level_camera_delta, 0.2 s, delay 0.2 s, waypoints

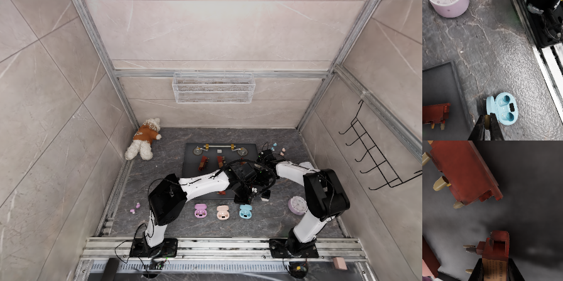R 228 870 434, -38 91 14, 90 40 -19, 24. L 190 787 295, 54 83 -16, -31 1 -95, 6. Camera 902, 1 77 64, 100 -1 0

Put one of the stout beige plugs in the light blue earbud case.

R499499501500499501494 L497547466503484525495
